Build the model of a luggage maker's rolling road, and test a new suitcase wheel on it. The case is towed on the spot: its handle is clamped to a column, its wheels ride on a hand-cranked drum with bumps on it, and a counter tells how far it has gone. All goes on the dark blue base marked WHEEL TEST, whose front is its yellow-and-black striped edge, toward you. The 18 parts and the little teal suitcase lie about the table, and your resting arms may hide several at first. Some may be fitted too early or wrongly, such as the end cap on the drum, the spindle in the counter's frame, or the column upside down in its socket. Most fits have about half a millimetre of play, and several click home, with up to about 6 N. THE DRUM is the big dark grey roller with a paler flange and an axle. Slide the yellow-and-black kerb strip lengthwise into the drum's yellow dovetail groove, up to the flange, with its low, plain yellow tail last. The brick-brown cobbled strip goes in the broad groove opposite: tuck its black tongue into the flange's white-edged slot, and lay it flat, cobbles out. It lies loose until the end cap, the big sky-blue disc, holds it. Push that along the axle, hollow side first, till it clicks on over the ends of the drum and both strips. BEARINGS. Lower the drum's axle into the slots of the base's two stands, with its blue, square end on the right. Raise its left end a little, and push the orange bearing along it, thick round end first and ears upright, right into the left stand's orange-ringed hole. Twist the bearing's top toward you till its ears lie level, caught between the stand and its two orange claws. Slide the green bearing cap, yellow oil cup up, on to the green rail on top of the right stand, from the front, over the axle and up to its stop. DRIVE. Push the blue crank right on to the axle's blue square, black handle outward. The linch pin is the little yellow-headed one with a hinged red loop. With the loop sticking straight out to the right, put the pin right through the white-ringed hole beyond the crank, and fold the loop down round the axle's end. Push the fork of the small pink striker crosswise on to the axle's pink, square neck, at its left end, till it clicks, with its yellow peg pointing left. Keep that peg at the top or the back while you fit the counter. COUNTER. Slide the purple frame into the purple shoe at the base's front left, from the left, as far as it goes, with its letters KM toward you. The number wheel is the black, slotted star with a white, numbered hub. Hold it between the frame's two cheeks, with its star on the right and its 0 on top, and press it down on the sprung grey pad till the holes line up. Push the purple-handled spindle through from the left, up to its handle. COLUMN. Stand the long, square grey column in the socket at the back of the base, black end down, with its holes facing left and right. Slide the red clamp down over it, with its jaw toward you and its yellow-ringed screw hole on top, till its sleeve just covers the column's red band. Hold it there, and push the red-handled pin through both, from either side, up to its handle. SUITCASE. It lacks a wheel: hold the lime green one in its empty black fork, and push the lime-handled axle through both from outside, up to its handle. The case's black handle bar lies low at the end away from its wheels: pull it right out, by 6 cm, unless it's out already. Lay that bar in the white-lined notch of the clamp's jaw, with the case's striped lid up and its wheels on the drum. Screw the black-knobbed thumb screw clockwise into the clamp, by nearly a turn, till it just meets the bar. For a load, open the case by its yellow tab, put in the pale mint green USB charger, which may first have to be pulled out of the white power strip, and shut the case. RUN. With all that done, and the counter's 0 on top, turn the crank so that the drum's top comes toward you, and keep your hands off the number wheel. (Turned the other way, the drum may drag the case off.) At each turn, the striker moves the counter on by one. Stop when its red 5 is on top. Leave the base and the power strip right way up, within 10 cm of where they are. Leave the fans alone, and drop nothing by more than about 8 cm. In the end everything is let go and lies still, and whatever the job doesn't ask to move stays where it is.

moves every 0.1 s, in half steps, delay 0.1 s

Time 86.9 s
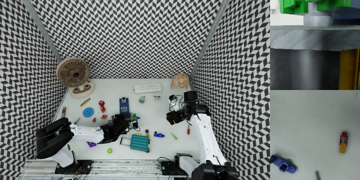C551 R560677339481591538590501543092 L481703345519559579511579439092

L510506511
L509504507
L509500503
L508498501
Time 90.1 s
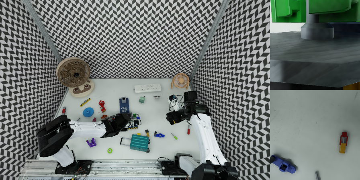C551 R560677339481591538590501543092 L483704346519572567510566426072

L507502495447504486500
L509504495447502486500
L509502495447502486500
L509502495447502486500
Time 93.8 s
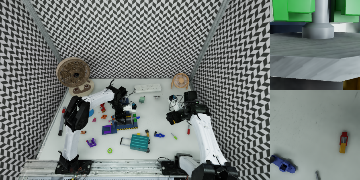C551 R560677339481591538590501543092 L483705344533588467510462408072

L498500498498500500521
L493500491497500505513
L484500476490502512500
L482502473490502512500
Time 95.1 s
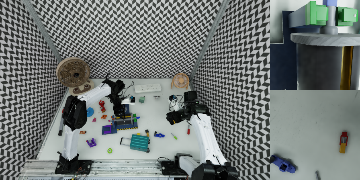C551 R560677339481591538590501543092 L481694352537588472511466407092

L478494475489504510500
L485496480491504507500
L485496484493504507500
L488496486495504505500
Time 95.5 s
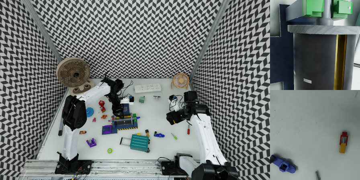C551 R560677339481591538590501543092 L480693350536588470511464408092

L490496487495504505500
L493498491
L495498495
hold
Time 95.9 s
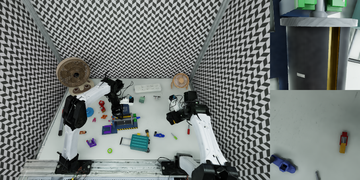C551 R560677339481591538590501543092 L478693349533588467510462408092

hold
hold
hold
L474496512504492501460
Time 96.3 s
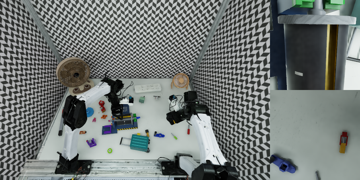C551 R560677339481591538590501543092 L478692349533588466510461408092

L445492525508486501460
L447492522508486501460
L438480528514484500474
L438468528520484499484
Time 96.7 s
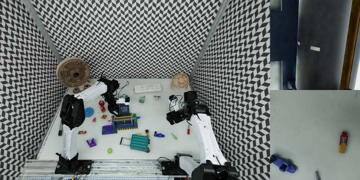C551 R560677339481591538590501543092 L470695351532589467518460410037

L428466529522480499500
L420470535522478501500
L415478540523476503500
L417484539523478505500
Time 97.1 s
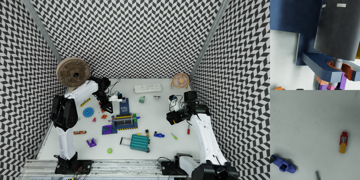C551 R560677339481591538590501543092 L459692355534591476528466410028

L445488527519486503500
L446488531521486503500
L441490536521484503500
L425492540521478505500
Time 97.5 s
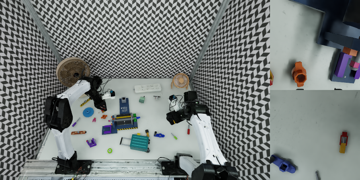C551 R560677339481591538590501543092 L448693359534593484538471412028

L441488536521482503500
L443490537521482505500
L443492539521482505500
L432494547521480507500
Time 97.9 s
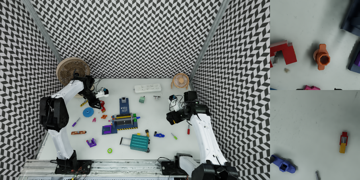C551 R560677339481591538590501543092 L437694364533594492548477415028

L445492537519484505500
L442496541517482507500
L442500545517482507500
L431506553517480507500
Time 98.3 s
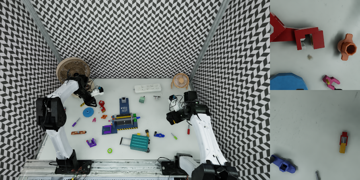C551 R560677339481591538590501543092 L427695369530595500556482419028

L446506545515484506500
L443512551513482508500
L444516555513482508500
L431520565515480508500
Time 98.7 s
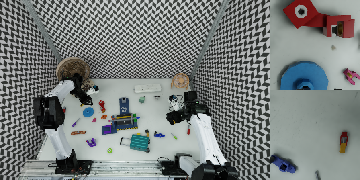C551 R560677339481591538590501543092 L418697374527596506563487423028

L446514553513484506500
L441514552515482508500
L445512551515484508500
L444512553515482508500
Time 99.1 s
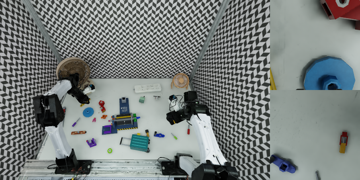C551 R560677339481591538590501543092 L409700379523597510569491428028

L444514553513482506500
L462508540511486504500
L469504535511490504500
L472502531511490504500
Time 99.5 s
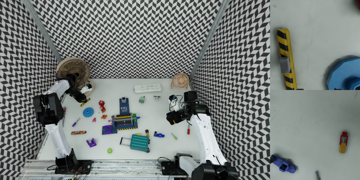C551 R560677339481591538590501543092 L402704384520597514573494432028

L470502531511490504500
L470502529511490504500
L474502528509490505500
L476500528509492505500
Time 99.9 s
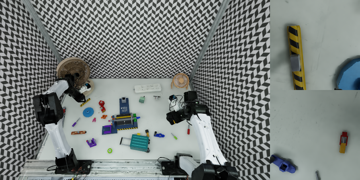C551 R560677339481591538590501543092 L399705386519597515575496434028

L476500530509492503500
L476502526509492503500
L479500523509492503500
L487498520509494503500
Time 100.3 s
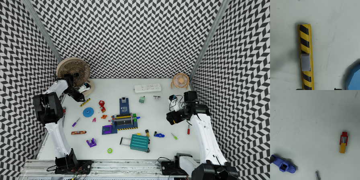C551 R560677339481591538590501543092 L396706387517597516576497435028

L491496520509494503500
L493496519509494503500
L493496517509494503500
L495496517508496501500
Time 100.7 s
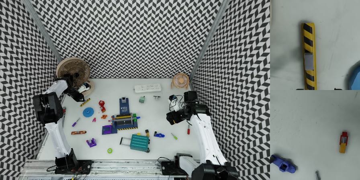C551 R560677339481591538590501543092 L396706388517597517577498436028

L496496513506496501500
L497498509
L497498505
hold
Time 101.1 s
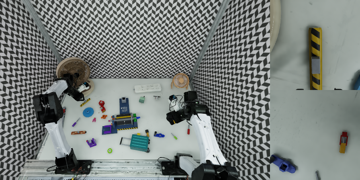C551 R560677339481591538590501543092 L395705390516597520578500437028

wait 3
L507516503
L511532506
L513540508
L515548506
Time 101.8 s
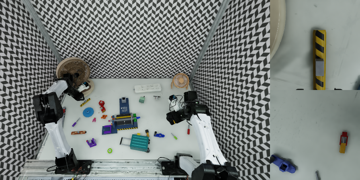C551 R560677339481591538590501543092 L395706391515596522579502438028

L513546504
L513538504
L515532504
L515526504
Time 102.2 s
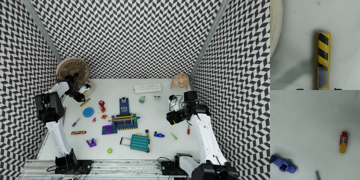C551 R560677339481591538590501543092 L394711392515596522579501439028

L516528501
L518530501
L520532499
L518528497
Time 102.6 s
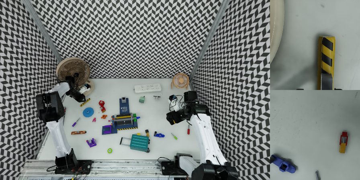C551 R560677339481591538590501543092 L394714393515596522579502439028

L518522497
L516516498
L516514496
L516514496
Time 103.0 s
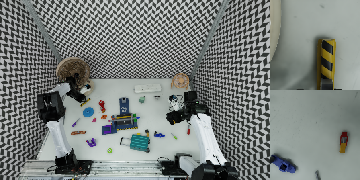C551 R560677339481591538590501543092 L395715393515596522579502439028

L516514496
L514514496
L509510495
L503504495
L500500498
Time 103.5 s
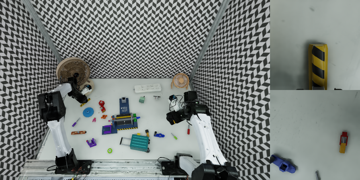C551 R560677339481591538590501543092 L397717392516597521578500438028

hold
hold
hold
L498498500500500500473
L498498500500500500473
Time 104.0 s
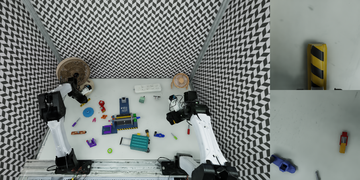C551 R560677339481591538590501543092 L397717392516597520578500438019

L498498500500500500491
L498498500500500500492
L498498500500500500492
hold
L500476500
L502454498
L529432489500508500492
L556414483502516500492
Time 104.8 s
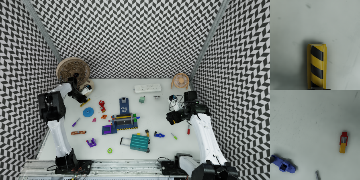C551 R560677339481591538590501543092 L397716391516597519578499438009

L581412473504524499492
L590412470508528499492
L586428464506528499492
L578444455504528497491
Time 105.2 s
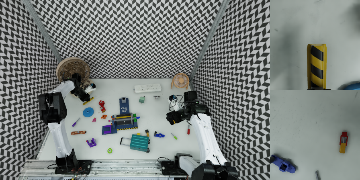C551 R560677339481591538590501543092 L409707389518597518571500430009

L575454450501528496491
L577454450501528496491
L579448447503528495491
L579446445505530495491
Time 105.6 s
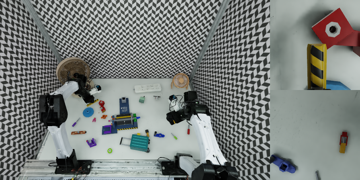C551 R560677339481591538590501543092 L420703382520597514562499421009

L576448444505528493491
L572452440505530493491
L571456436503530493491
L568458433503530493491
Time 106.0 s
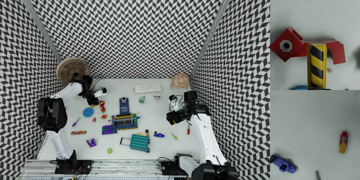C551 R560677339481591538590501543092 L431698374522597511550499413009

L568458429503530493491
L563458425503530491491
L559460426503530491491
L557462422503530491491
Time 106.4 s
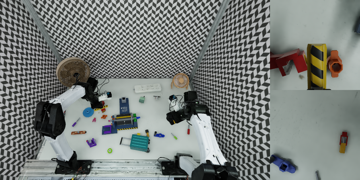C551 R560677339481591538590501543092 L441694363525597508537499407009

L554466419501532494491
L544470428501526494491
L538472433501524494491
L531476439501522494491
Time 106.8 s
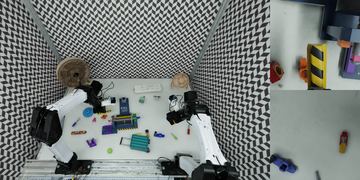C551 R560677339481591538590501543092 L449691353526596505523498403009

L528478443501522494491
L520480458501516494491
L519490469501512494491
L518498475501510494491
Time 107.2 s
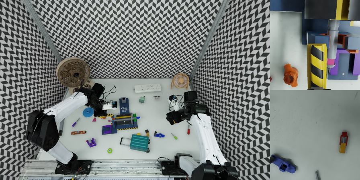C551 R560677339481591538590501543092 L452690346527596503515498401009

L521502477501508494491
L522498482503508491491
L519492491505506491491
L517492495505504491491
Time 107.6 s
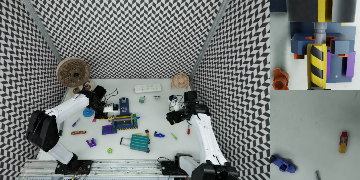C551 R560677339481591538590501543092 L454693343526596499512496401009

L518494497505504491491
L517500495505504491491
L517500495503502493491
L516498496503502493491
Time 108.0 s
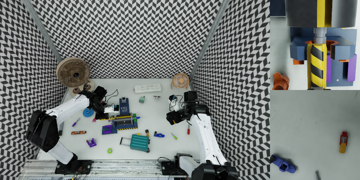C551 R560677339481591538590501543092 L455694343527596501512497401009

L513498494501502494491
L509498493
L507498493
L507498493
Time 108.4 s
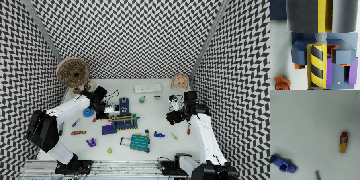C551 R560677339481591538590501543092 L456694344528596501511498401009

L507498493
L507498493
L505498493
L503496493
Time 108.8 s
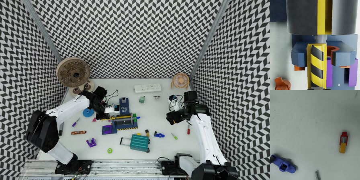C551 R560677339481591538590501543092 L456694344530596502511498401009

L501498494
L501498494
L499496496
hold
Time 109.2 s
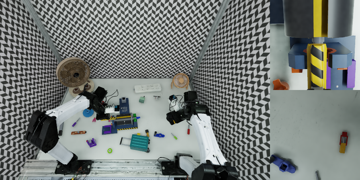C551 R560677339481591538590501543092 L457694343530595501511498401009

hold
hold
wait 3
L498498502
L501498504
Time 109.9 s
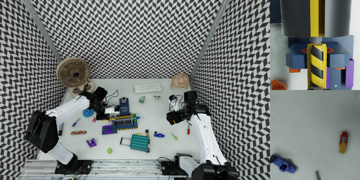C551 R560677339481591538590501543092 L457694342530595500510497401009

L501498504
L501498506
L501498504
L501498504
L501498504
L502498502
L506498501
L508498501504500501491
L510498502
L511498504
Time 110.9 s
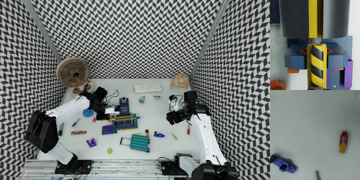C551 R560677339481591538590501543092 L457694342530595500511497401009

L509498507
L505498509
L504498510
L504498512
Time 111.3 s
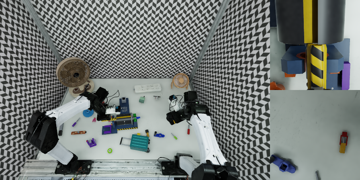C551 R560677339481591538590501543092 L458694341530595500511497401009

L504498512
L504498512
L504500510
L503502508
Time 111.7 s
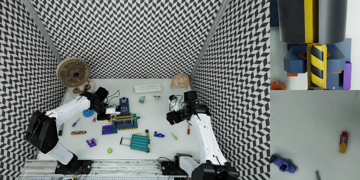C551 R560677339481591538590501543092 L458693342530596501511498401009

L503502506
L503502504
L503502504
L504502501
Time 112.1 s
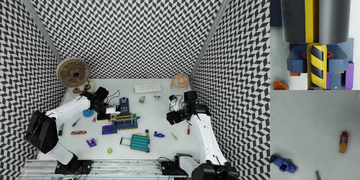C551 R560677339481591538590501543092 L458693342529596502511499401009

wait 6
L496502503496500499491
L490502504491500497491
L484502504488500498491
L484500500490500498491
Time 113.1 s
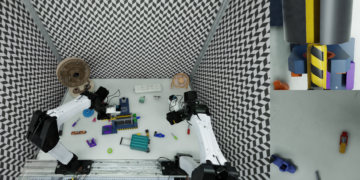C551 R560677339481591538590501543092 L458694343529596501511498401009

L487500496485500496491
L486500490479502497491
L492500487479502497491
L499500482484502499491
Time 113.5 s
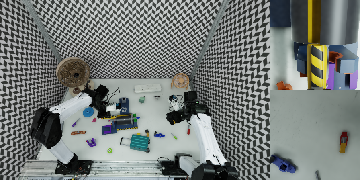C551 R560677339481591538590501543092 L458694346530595498511494401009

L498500476488504498491
L495500479490502498491
L495500481490502498491
L495500481490502498491
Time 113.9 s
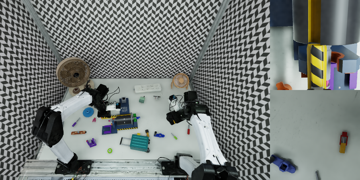C551 R560677339481591538590501543092 L458694346530595496511492401009

L495500481490502498491
L495500481490502498491
L496500484492502499491
L496500488
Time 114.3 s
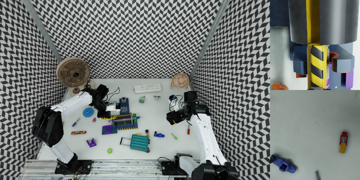C551 R560677339481591538590501543092 L458694345530595494510490401009

L499500492
L497500496
hold
hold
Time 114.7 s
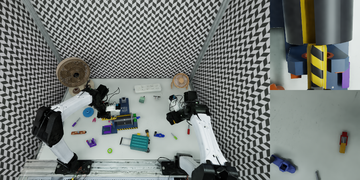C551 R560677339481591538590501543092 L458694343531595492509488401009

hold
hold
L492500503494498499491
L487502506484496499491
L485502508478496499491
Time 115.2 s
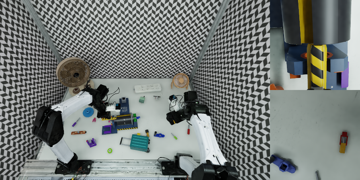C551 R560677339481591538590501543092 L458694344531594490510487401009

L484502502474498500491
L487502494472498500491
L488502490470498503491
L494502487476500504491
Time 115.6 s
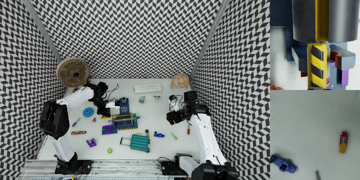C551 R560677339481591538590501543092 L457694347534592480511475404009

L500502484482502503491
L499502480488502504491
L499502482492500503491
L496502484492500503491
